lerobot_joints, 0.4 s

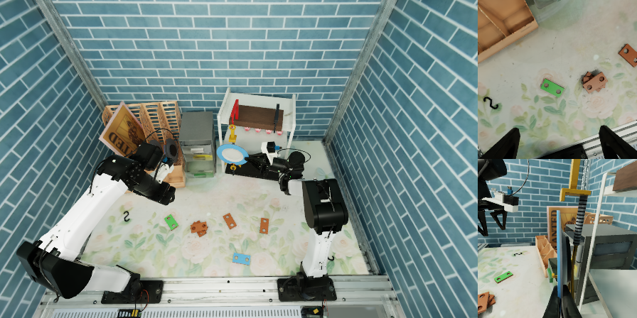R joints 5 112 58 72 -72 13, 416 -106 240, 21 97 10, 97 -22 6, 4. L joints -21 81 86 -80 0 0, 262 201 223, 24 -10 -97, -36 -93 0, 79. Camera -128 -60 894, 64 -1 -77, -1 -100 1
{"right_j1.pos": 5.2, "right_j2.pos": 111.6, "right_j3.pos": 57.9, "right_j4.pos": 72.3, "right_j5.pos": -71.6, "right_j6.pos": 13.4, "right_grip.pos": 4, "left_j1.pos": -21.3, "left_j2.pos": 81.3, "left_j3.pos": 85.7, "left_j4.pos": -79.5, "left_j5.pos": -0.1, "left_j6.pos": -0.3, "left_grip.pos": 86}

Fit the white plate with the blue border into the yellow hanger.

{"right_j1.pos": 5.0, "right_j2.pos": 112.3, "right_j3.pos": 59.3, "right_j4.pos": 71.3, "right_j5.pos": -70.4, "right_j6.pos": 19.4, "right_grip.pos": 0, "left_j1.pos": -21.3, "left_j2.pos": 81.3, "left_j3.pos": 85.7, "left_j4.pos": -79.5, "left_j5.pos": -0.1, "left_j6.pos": -0.3, "left_grip.pos": 86}
